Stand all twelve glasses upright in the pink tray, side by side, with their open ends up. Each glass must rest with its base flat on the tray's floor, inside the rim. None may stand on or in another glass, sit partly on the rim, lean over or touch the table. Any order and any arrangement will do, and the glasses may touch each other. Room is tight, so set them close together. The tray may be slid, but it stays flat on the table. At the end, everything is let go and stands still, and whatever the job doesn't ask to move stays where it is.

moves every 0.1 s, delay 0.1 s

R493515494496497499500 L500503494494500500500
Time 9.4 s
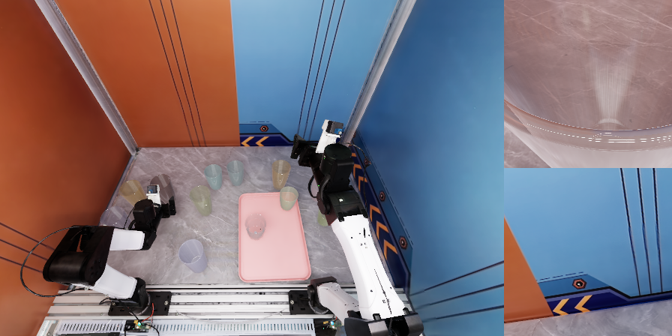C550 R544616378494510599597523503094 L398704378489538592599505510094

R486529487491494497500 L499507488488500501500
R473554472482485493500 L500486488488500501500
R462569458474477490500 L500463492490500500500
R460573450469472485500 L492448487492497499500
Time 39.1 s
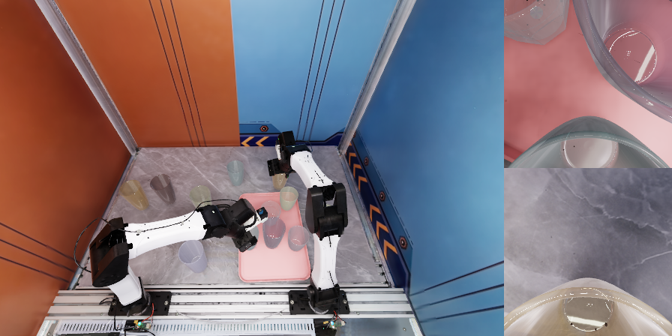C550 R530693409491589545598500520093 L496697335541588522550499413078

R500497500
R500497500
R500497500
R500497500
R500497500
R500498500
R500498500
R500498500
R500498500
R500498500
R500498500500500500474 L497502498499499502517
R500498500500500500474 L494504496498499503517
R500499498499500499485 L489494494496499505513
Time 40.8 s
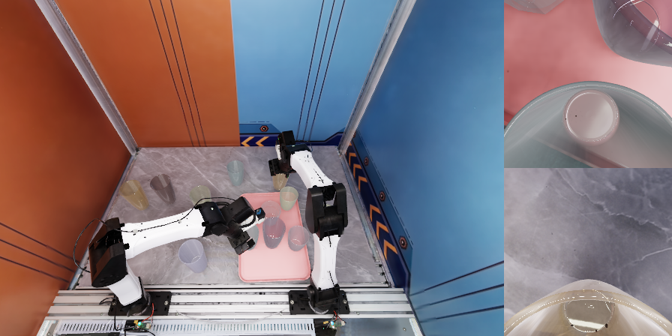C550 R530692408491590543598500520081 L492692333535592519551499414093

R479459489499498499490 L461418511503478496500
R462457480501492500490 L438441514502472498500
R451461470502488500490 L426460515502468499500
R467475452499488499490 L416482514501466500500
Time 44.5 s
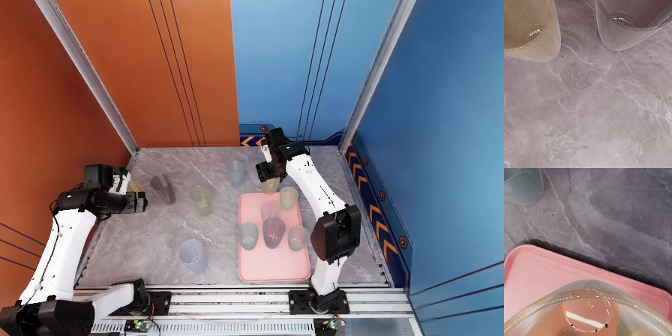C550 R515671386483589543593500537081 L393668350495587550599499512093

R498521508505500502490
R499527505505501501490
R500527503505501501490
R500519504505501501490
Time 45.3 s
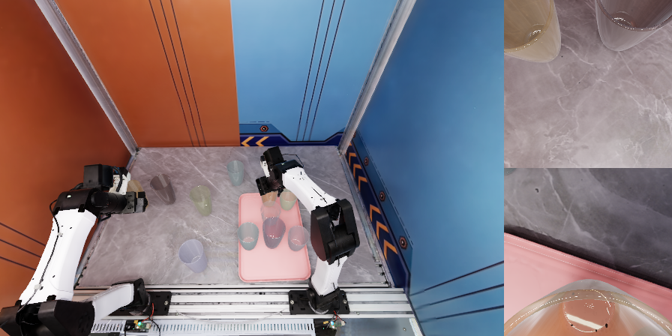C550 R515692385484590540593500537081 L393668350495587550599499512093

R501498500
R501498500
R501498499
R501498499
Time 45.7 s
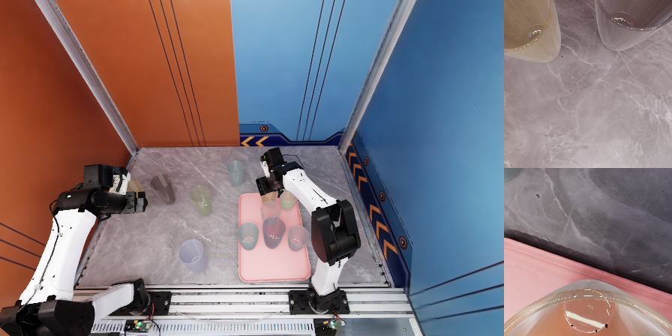C550 R515692385483589542593500537081 L393668350495587550599499512093

R501498499
R501498499
R501498499
R501498499
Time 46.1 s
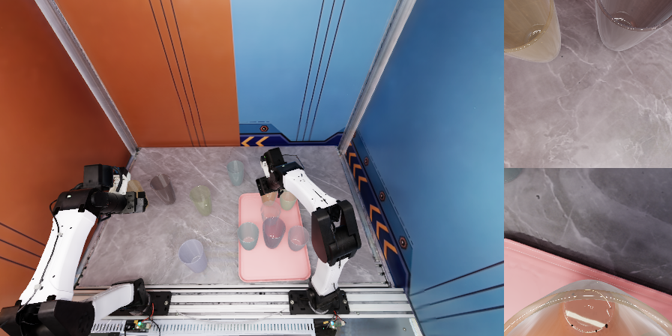C550 R515692385483589543593500537081 L393668350495587550599499512093

R501498499
R501498499
R501498499
R501498499
R502500497499501499514
R503501494497500499513
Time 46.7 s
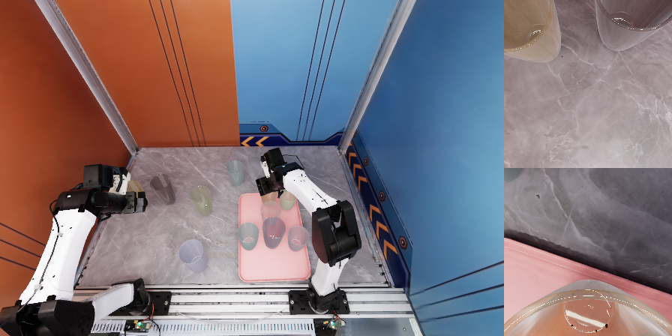C550 R515692385483589543593500537082 L393668350495587550599499512093

R504492488494500498510
R506484482491499497500
R501456487494497498500
R496431494499494500500
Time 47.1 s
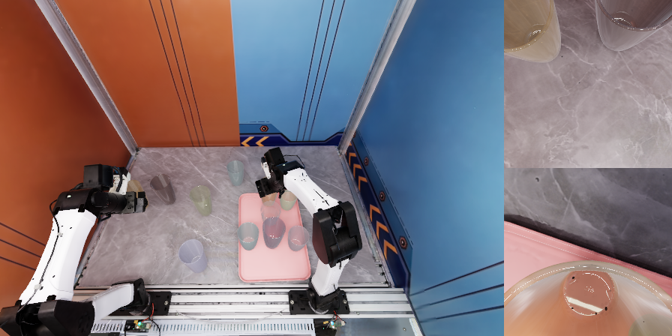C550 R517690382485591538593500537093 L393668350495587550599499512093

R473420497506489503500
R451425494510484505500
R430458478507478504500
R415484468504474503500
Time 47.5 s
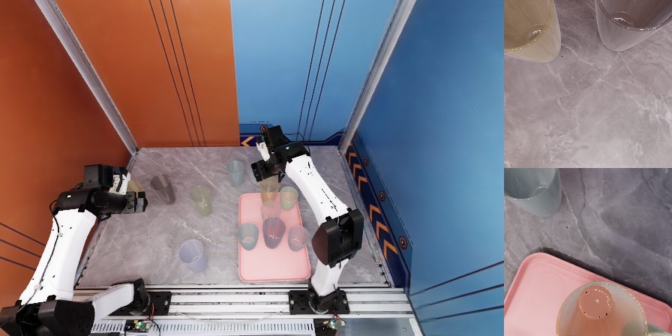C550 R508663384477584548589498546093 L393668350495587550599499512093

R413505462500475502500
R415508464500477502500
R417509470500481503500
R417509475501484503500
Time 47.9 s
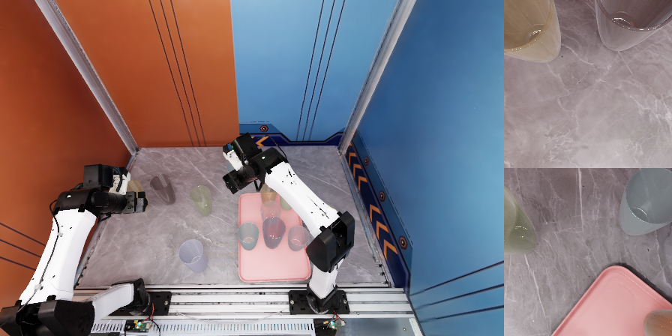C550 R482660370463583542573498568093 L393668350495587550599499512093

R430507482501490503500
R443505487500494502500
R466503496
R482504503
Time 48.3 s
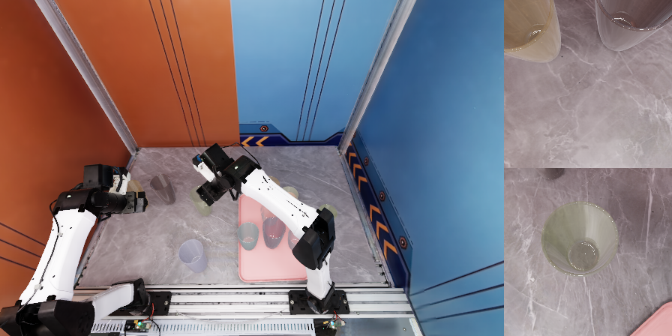C550 R461661361454581536561499579093 L393668350495587550599499512093

R493508505
R495509505499503499500
R495509505
R495509505
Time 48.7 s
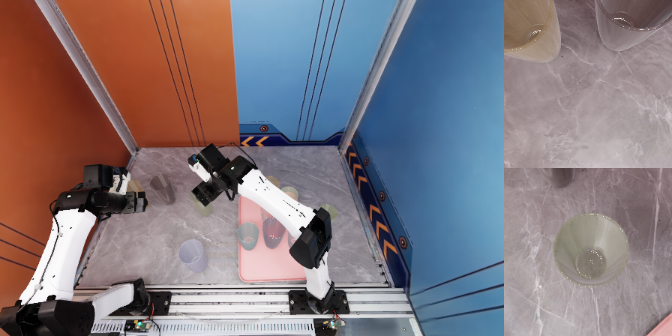C550 R459660360453581536561500579093 L393668350495587550599499512093

R495508505
R496505504
R498500502
R499497501
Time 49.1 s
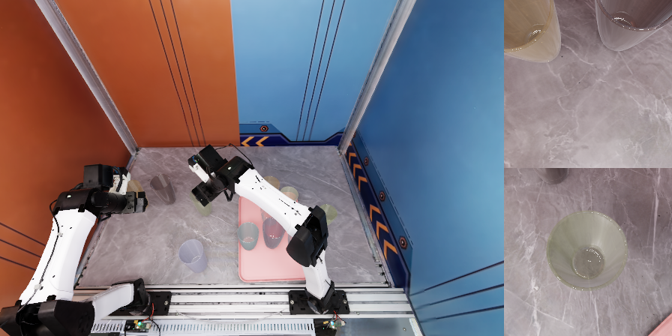C550 R458663362456582536563500578093 L393668350495587550599499512093

R499497500
R500498500
R500498500
R500498500
R499498500
R500498500
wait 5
R494501504502499502500
R488504508504499505500
R483520512504500505500
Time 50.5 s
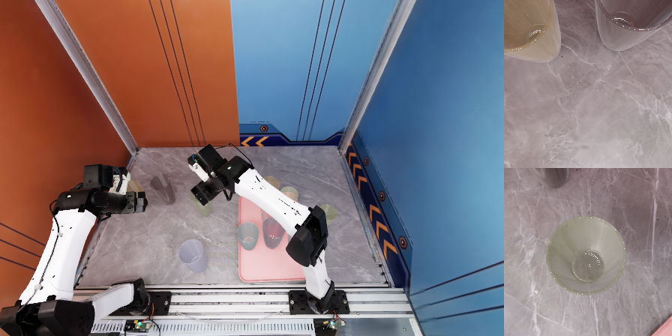C550 R457662363454581537563500578093 L393668350495587550599499512093

R482537513503500503500
R483552513501500500500
R482560514499500499500
R481562514498500497500
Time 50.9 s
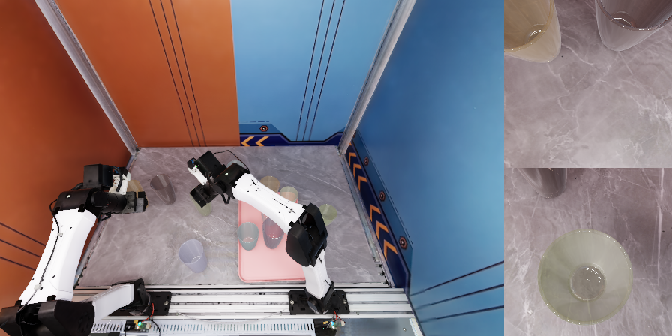C550 R453672366452579539563500578093 L393668350495587550599499512093

R482562514496500495500
R482548513497500496500
R482534513498500498500
R481517514
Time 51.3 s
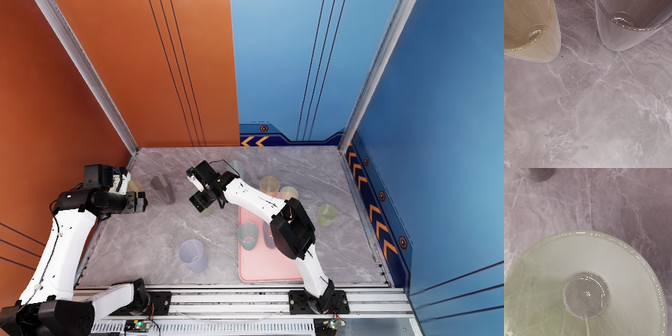C550 R448689370456582536563500578093 L393668350495587550599499512093

R480506514
R486504509
R494508503
R499513498498500498500
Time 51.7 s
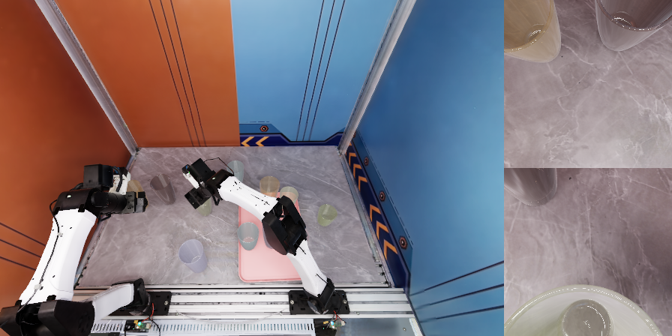C550 R443689374453580538563500578093 L393668350495587550599499512093

R500514497498500497500
R500514497498500497500
R500514498498500497500
R500513498498500497500
R501511498
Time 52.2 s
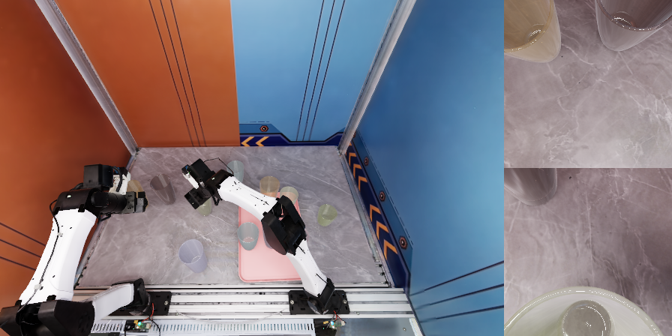C550 R443690374454580538563500578093 L393668350495587550599499512093

R501505498
R501500498
hold
hold
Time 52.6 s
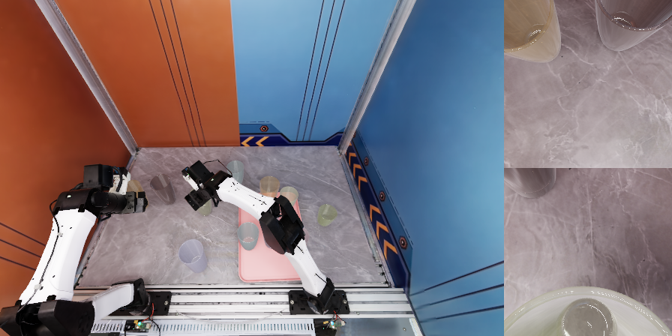C550 R443692374455582537563500578093 L393668350495587550599499512093

hold
hold
hold
R500498501
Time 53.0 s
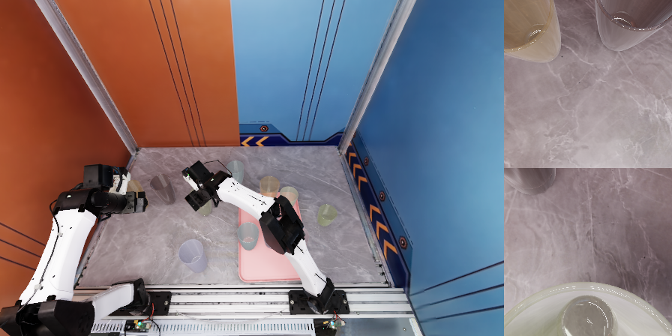C550 R443693374456582536563500578093 L393668350495587550599499512093

R500498501
R500498501
R500498501
R500498501500500501475
R500498501500500501474
R500498501501500501485
R500498501500500501486
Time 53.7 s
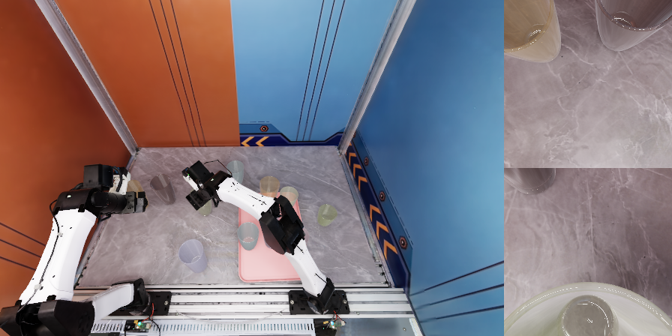C550 R443693374456582536563500578082 L393668350495587550599499512093

R500498501500500501486
R502501498499500499490 L499500500
R504503495498499498490 L498499501501498500500
R505491495498499498490 L507498508
R507480494497499497490 L516497515503498500500
R520460493499499499490 L536497528504504500500
R531443495502500502490 L550496537505509500500
R556444490501501502490 L562495545506514500500
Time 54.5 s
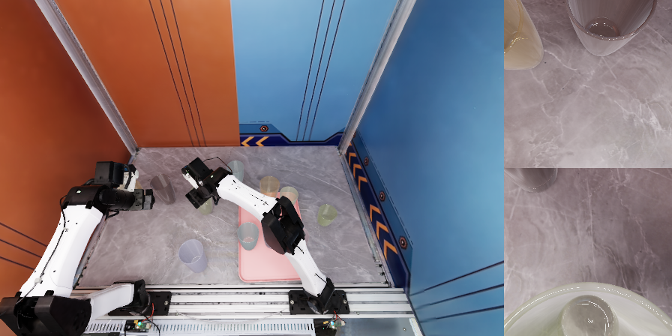C550 R445688372458583535563499578082 L401668354498587550600498507094

R575443487502503502490 L566494548507516500500
R587452484501504501490 L568495549507518499500
R587462481500504500490 L568494548507520499500
R583473478499503500490 L568496547506520499500
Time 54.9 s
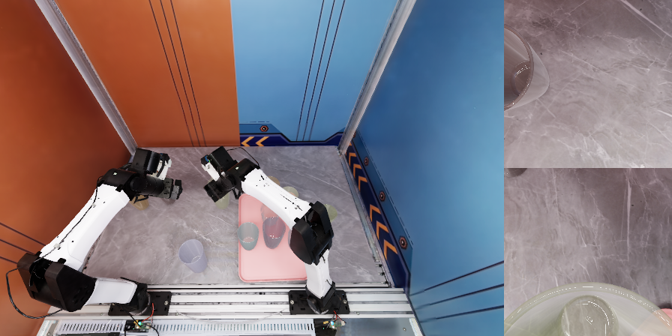C550 R468671370459582539568499573082 L423668368509585551599498486094

R582480476497503499490 L569497544505522499500
R581481475497502499490 L570499542504521499500
R580479475497501500490 L570500541504521499500
R578479473498499500490 L567500540503517499500
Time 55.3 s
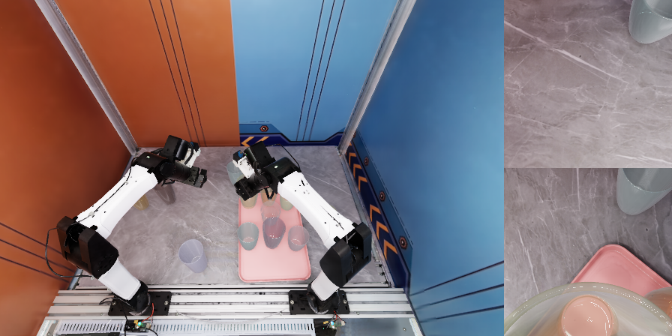C550 R497663366463583542575500566082 L445668383520584551594498466094

R576482471498498500490 L564501539502514499500
R573486477500498501490 L551500531502510499500
R571489483502499501490 L538501522502507499500
R554503486500499501490 L519503508500504500500
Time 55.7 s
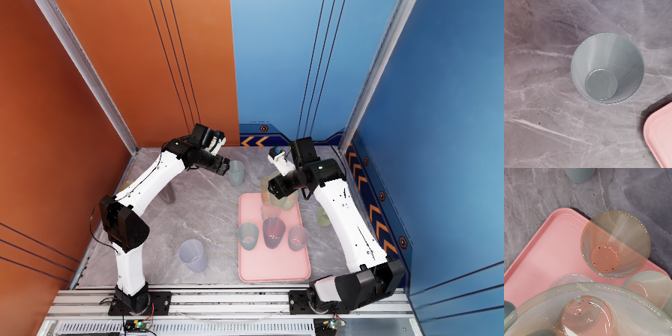C550 R525654362466581547580499559082 L465668397528581552589498454094

R536515487499498501490 L508502502499503501500
R512516487498495502490 L503503498
R499509490499494503490 L503505498
R494499495501494503490 L503508499
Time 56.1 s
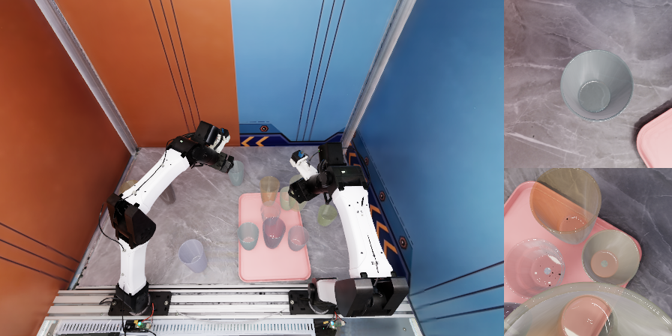C550 R539658360469583547583499556082 L468666399529580552588498453094

R495497496501495503490 L503509499
R496497496501496502490 L503507499
R496498496501497502490 L502503499
R497498496501497502490
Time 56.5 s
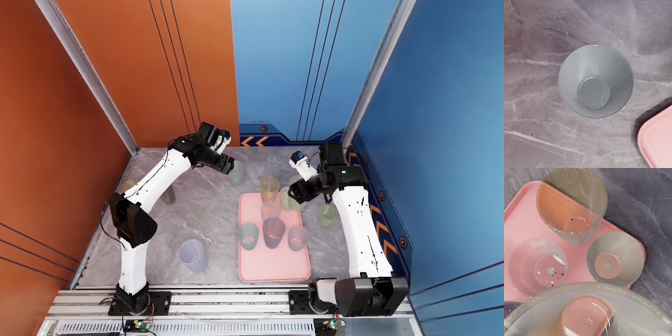C550 R538658360467582547581499558082 L468669398529581550588498452094

R498499497
R499501498
R499502498
R500502499
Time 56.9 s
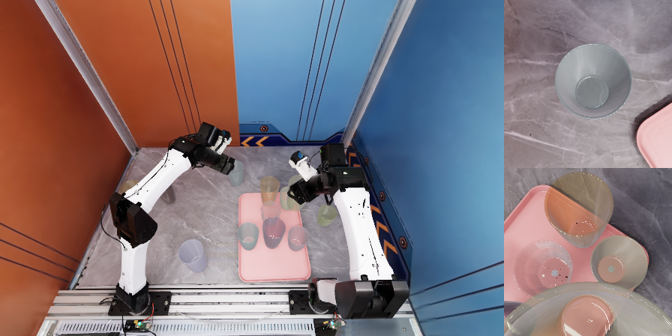C550 R538657359465581547580500560082 L469669398529582550587498451094

hold
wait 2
R501504503502501500490 L505502506503500498500
R502507506504501500490 L510505512505500497500
R503518508505501500490 L514521517505500497500
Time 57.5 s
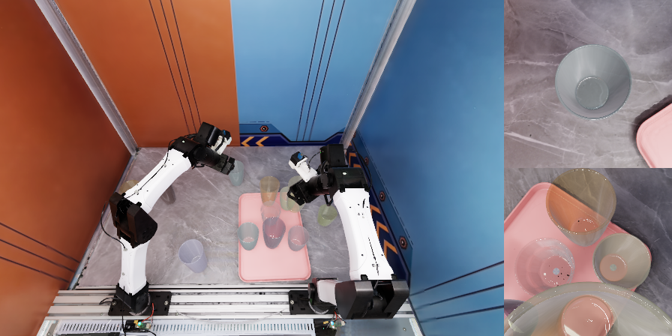C550 R537658358464581546580501560082 L469668399530581551587498451094

R504523510507501500490 L517538519504500497500
R503532511507500500490 L516558519500499500500
R502537511507500500490 L515568519498499501500
R501539511507500500490 L514562520497499501500
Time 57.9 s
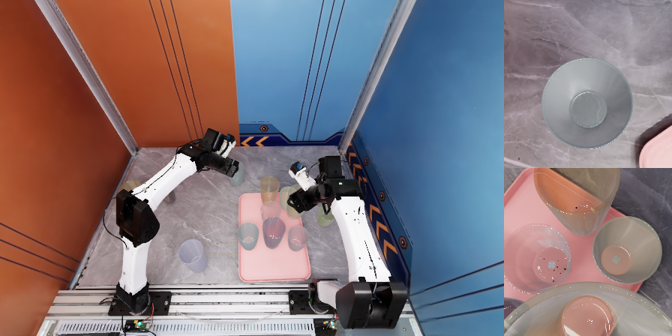C550 R539670357465582545580501560082 L473679403531580552587498450094

R501539510506500500490 L512552520498499501500
R500531510506500500490 L512534522
R500524510506500500490 L512519523501498499500
R500517509506500500490 L513504524503498498500
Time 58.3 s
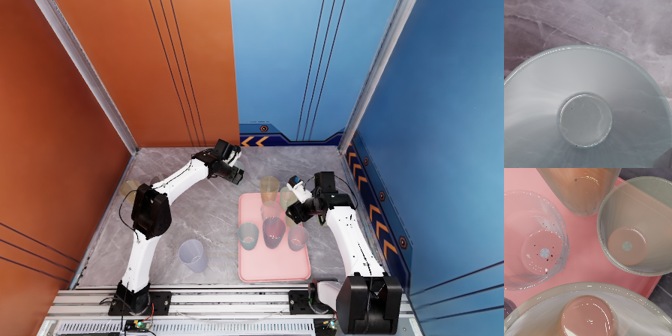C550 R539686356465583544580503560082 L476698407529584547587499450094

R500514506504500500490 L512498523504498498500
R500506506504500500490 L506500513
R500499507504500500490 L501505504
R500498506503500500490 L498508499
